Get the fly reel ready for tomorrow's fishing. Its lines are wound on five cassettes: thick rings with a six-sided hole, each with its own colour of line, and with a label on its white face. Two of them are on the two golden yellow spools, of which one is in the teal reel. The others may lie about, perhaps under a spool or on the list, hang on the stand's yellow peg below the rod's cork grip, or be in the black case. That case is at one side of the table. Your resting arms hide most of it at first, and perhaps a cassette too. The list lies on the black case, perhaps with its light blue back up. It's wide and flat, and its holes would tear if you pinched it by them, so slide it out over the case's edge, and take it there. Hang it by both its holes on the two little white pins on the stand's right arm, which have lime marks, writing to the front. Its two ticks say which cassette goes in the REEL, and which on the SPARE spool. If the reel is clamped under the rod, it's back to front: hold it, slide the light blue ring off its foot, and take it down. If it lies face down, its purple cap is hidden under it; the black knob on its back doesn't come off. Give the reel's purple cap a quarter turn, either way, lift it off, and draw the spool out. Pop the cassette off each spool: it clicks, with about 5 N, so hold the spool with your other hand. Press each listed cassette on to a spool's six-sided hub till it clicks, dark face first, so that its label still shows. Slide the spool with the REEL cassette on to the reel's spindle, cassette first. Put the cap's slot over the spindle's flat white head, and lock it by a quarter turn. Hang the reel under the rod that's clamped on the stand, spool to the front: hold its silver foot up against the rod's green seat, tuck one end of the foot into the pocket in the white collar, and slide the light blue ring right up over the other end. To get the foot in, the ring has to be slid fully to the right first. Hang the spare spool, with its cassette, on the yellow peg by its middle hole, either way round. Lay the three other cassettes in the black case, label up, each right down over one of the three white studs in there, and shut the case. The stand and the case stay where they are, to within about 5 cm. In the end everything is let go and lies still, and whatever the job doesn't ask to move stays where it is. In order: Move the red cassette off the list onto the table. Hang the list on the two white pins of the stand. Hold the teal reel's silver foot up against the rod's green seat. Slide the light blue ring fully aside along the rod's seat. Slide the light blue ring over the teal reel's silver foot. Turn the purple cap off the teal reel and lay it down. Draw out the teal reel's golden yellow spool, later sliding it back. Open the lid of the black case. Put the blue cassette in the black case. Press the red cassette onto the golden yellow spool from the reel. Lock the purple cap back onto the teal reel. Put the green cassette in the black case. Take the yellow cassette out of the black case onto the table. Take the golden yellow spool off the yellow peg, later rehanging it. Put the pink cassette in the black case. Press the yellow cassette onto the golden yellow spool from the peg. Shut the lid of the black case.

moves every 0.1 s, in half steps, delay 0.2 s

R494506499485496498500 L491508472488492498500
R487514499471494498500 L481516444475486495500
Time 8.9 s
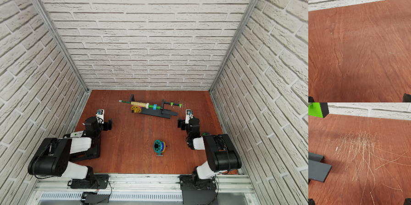C550 R559697381500540592600494503093 L412698379498546589599512495093

R487508502471494498500 L481514441475486495500
R483474509478492499500 L476504429474480492500
R478456506478488499500 L475506417470478492500
R474440506478486499500 L470500403466474490500
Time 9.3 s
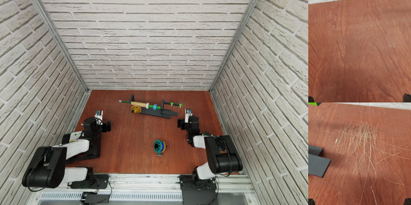C550 R559699381500551586600493504093 L411697373496552585599510498093

R476452502485488498500 L474506423472478493500
R476454489482488499500 L473506423472478493500
R477454476480488498500 L468498422472476493500
R475430475484488500500 L466474419477474492500
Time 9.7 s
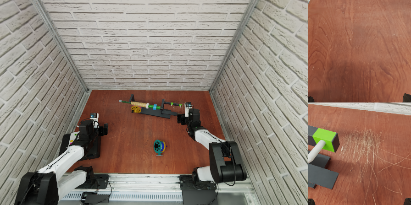C550 R556690383496556583599494509093 L409695361491561579600507506093

R472398464487486499500 L462448409480468491500
R469392446483482502500 L459444394475466488500
R469398425479480500500 L457444381470464488500
R469410409477478501500 L455446376470464488500
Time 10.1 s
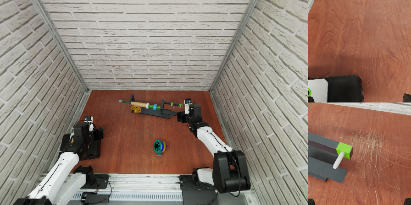C550 R553676380492561579599494514093 L404686350485566574598503517093

R471446401475478500500 L463458383470468488500
R474474400475480500500 L470468391470472488500
R477494407477482501500 L480474406475478488500
R483498433482486499500 L492488433478488490500
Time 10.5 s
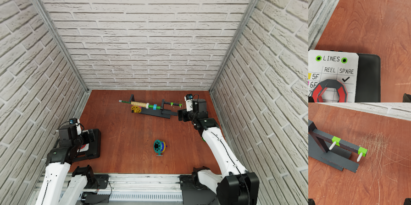C550 R550663369486565574597496522093 L396675335475572565594501534093

R486492448488488500500 L495488444484490491500
R487488458493490501500 L497486452488494493500
R486484460495490502500 L492478457491492495500
R487480463499490502500 L495474465495494497500
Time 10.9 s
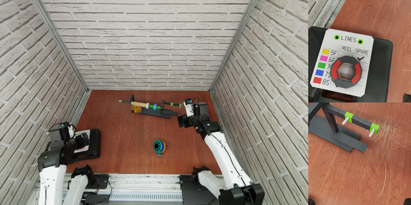C550 R549665361483573567596498527093 L394673326473578556590500543093

R488480468499490502500 L496478470
R490480474499492502500 L499482474497498498500
R488482477499492502500 L499484477
R488480480501492503500 L502482480498500499500
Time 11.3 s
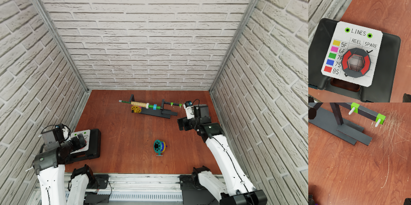C550 R548665356481574564596499529093 L391670322471580553588500548093

R488478480502492501500 L499480481498498499500
R490476481503492502500 L501480482
R490478485503494502500 L502484488
R492478491503494502500 L504490493
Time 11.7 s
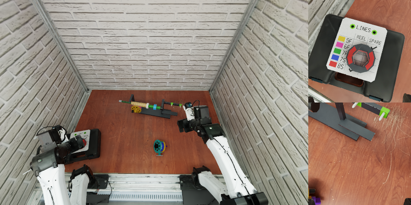C550 R548665354480576562595500530093 L391669319471581551587500550093

R492478493503496502500 L505492496
R491478495505496503500 L503490495
R491478495505496503500 L502490497
R493480496505496503500 L502492497
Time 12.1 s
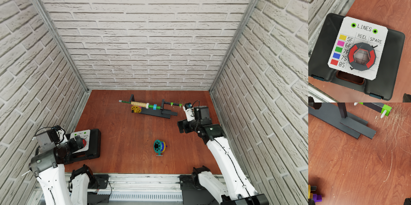C550 R547665353480576562595500531093 L391669319471581551587500549093

R495486497 L503494499
R498494499
R498502499
hold
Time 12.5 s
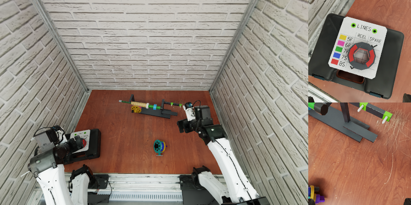C550 R547662353478574564595500532093 L391668318471581551587500549093

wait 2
L497514510499512502500
L495528520498526503500
L488554525493532501500
L484574528489534499500
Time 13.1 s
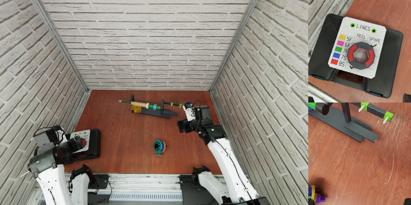C550 R546662352478574563595500533093 L391668319472581552589501546093

L484574528488534498500
L491548525496528500500
L494536522499524502500
L495534518500518500500
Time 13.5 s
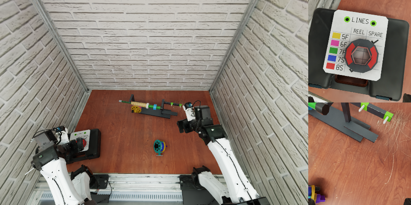C550 R546662352478574563594500533093 L388678321481585548594502535093

L495540513497516498500
L495542509496512495500
L495536509496512495500
L498532508497510496500
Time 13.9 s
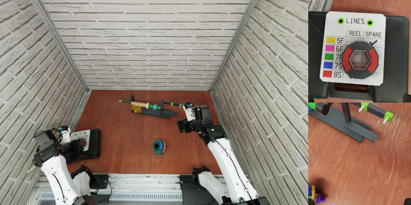C550 R546662352478574563594500533093 L388682323484586548596502528093

L498532508497510496500
L499532506497508496500
L500532504496508495500
L501526503497506496500
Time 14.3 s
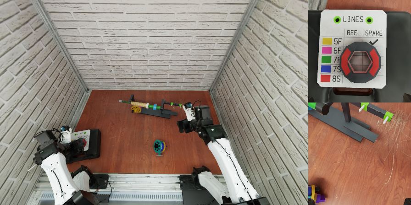C550 R546662352478574563594500533093 L387685324486587547597502524093

L502520501
L503518499
L504516500
L504516500
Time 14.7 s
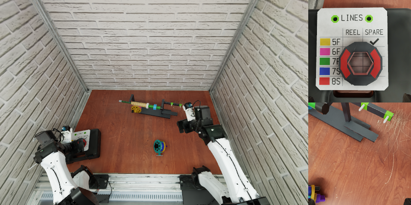C550 R546663352478574563594501533093 L386686324487587547597502522093

L504516500
L504514500
L502508501
hold
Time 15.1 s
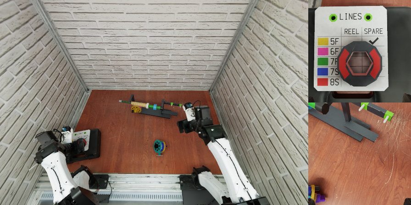C550 R546663352478574563594501533093 L387687324489588547598501522093

hold
hold
hold
hold
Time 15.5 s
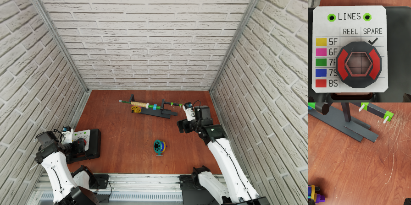C550 R546663352478574563594500533093 L387688324489588547598501521093

L490504513503496502500
L483508527507494504500
L481518542507494504500
L481524546505494503500
L483518539504496505500
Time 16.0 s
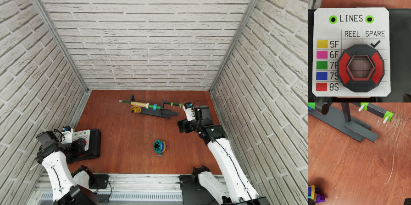C550 R546663352478574563595500533093 L385690327489587548597500522093

L484516528504494505500
L487514523503496504500
L491510516
L492512514
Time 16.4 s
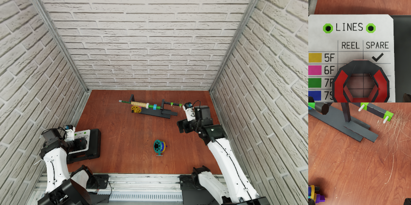C550 R546663352478574563595500533093 L385694331490587548598499522093

L493512512
L496512511
L497514510
L498514508499496502500
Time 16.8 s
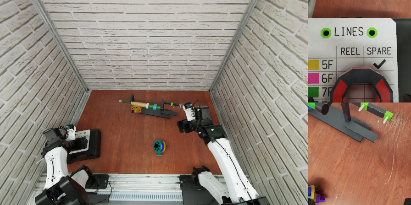C550 R546663352478574563595500533093 L384697333490587548598499521093

L497514505497496501500
L498512503
L498508503
L499504502
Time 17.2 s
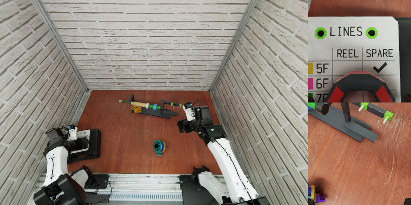C550 R546663352478574563595500533093 L384699333491587548598499522093

L497500501
hold
hold
hold
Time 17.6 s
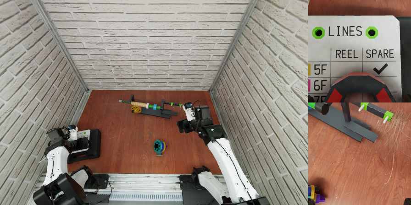C550 R546663352478574563595500533093 L385700334491587548598499522093

hold
L499498502499500502494
L499498502499500502494
L499498502499500502488
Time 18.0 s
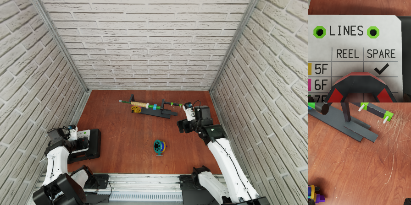C550 R546663352478574563595500533093 L384700334490588547597499523091

L499498502500500500488
L497498501500500500488
L499498502500500500488
L499498502500500500488
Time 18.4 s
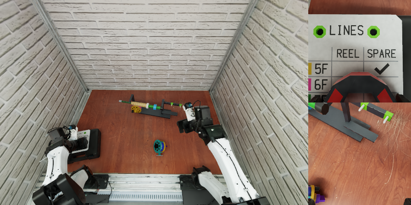C550 R546663352478574563595500533093 L384700334489588547597500523075

L499496502502500501488
L499496502502500501488
L499496502502500501494
L499496502502500501494
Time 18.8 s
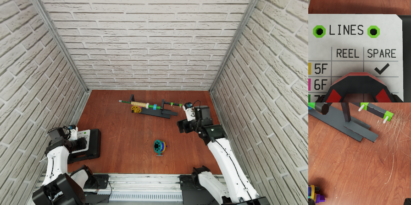C550 R546663352478574563595500533093 L384700333489588546597500523066

L499496502502500501494
L499496502502500501504
L499496502
L499496502
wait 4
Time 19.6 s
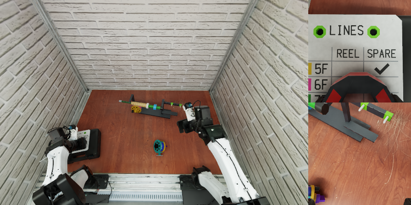C550 R546663352478574563595500533093 L384700334489588547597500523066

hold
R490498494492500509500 L501494498498500499500
R479498488486500520500 L502488497
R468494484479502534500 L505470496497500496500
R460484482474504545500 L507454492
R457474483472504551500 L519436495499502490500
R457470483472506553500 L535428495502504485500
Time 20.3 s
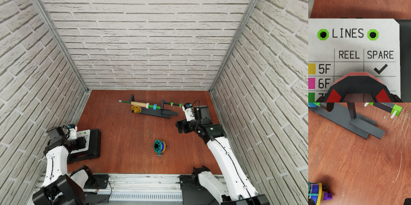C550 R543664351470576557594512532093 L384696334488587547597500523066

R468476484477504540500 L536454493500504484500
R469478482478502538500 L559470492502508476500
R469476482478502538500 L582482493506512469500
R471474486480504535500 L586480498510512466500
